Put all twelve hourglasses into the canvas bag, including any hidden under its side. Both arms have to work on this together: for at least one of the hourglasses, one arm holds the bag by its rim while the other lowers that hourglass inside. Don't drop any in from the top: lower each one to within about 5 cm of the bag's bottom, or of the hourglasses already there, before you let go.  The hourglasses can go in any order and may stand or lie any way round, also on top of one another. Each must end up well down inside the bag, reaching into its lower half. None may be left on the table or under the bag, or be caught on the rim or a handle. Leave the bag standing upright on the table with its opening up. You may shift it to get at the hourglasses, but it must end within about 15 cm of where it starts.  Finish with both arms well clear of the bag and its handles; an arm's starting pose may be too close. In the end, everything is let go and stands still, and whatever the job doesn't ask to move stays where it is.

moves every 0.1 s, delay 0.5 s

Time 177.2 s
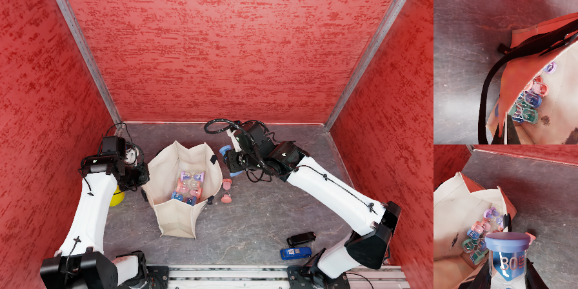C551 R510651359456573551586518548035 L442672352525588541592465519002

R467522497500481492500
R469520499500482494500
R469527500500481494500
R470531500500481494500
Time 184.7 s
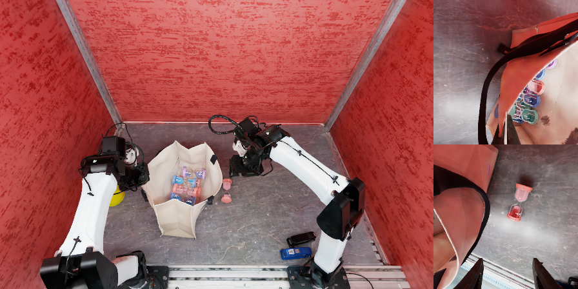C551 R521675355469595505593529521054 L442672352525588541592465519002

R498536505495508498500
R498531503496506498500
R499529501497504498500
R501529498497503497500
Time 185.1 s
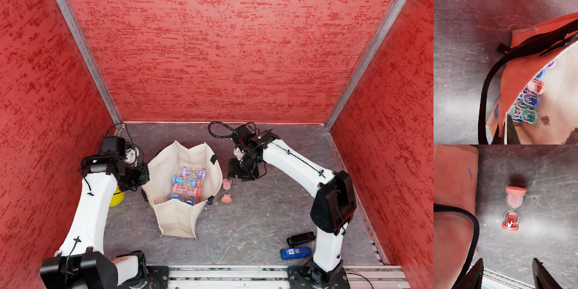C551 R520688359471596501596529507054 L442672352525588541592465519002

R502528497497502497500
R502526497497502497500
R502524496497502497500
R502524496497501497500
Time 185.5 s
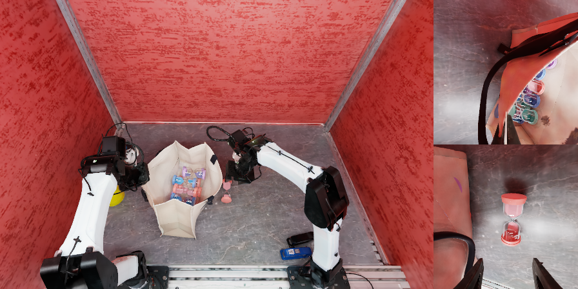C551 R518696361471596501596529499054 L442672352525588541592465519002

R502524494497501496500
R502524494497501496500
R503521493497501496500
R504519493497500496500
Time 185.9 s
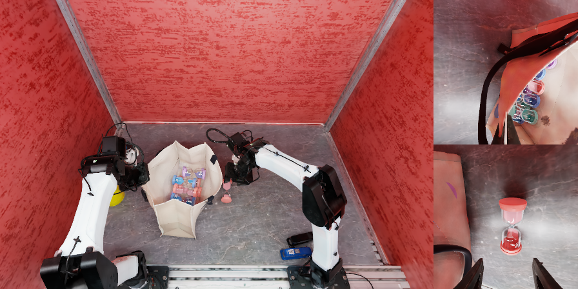C551 R518700362470595502595530497054 L442672352525588541592465519002

R505516493497500496500
R506516493496500496500
R506516492496500496500
R506516492496500496500
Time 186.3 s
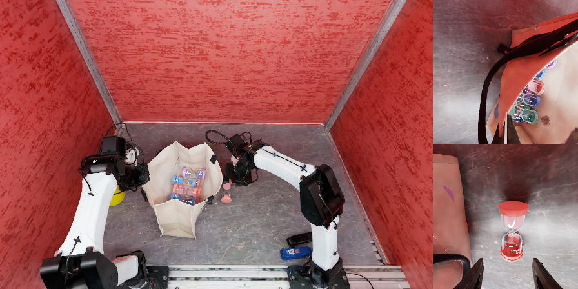C551 R517703363470595502595530497054 L442672352525588541592465519002

R506514493497500496500
R504508495498500497500
R502503498
hold
